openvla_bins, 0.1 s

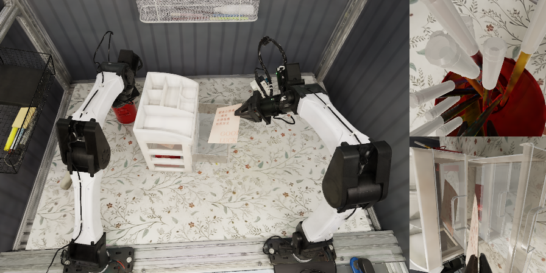R 109 -75 803, -79 14 59, 59 43 69, 1. L -318 -133 939, -39 19 90, 75 -50 43, 18. Camera 851, 0 -53 -85

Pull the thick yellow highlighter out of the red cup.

127 122 119 138 119 127 0 128 128 127 128 128 128 0
